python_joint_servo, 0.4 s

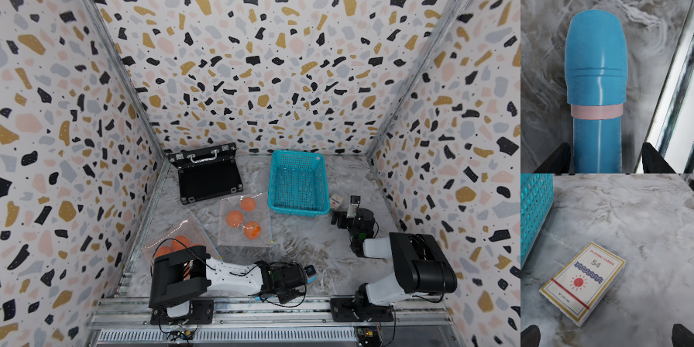R joints -4 90 18 42 2 0, 361 -334 57, 87 -9 -49, -9 -100 2, 95. L joints -80 100 50 -13 -4 -8, 76 -70 30, 16 -46 -87, -94 -33 0, 52. Camera -105 64 882, 64 -3 -77, -1 -100 2
right.servo_j([-0.072, 1.565, 0.314, 0.730, 0.037, -0.003])
right.gripper.move(0.095)
left.servo_j([-1.399, 1.740, 0.880, -0.230, -0.078, -0.148])
left.gripper.move(0.052)

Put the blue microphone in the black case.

left.servo_j([-1.389, 1.743, 0.850, -0.193, -0.074, -0.140])
left.gripper.move(0.015)
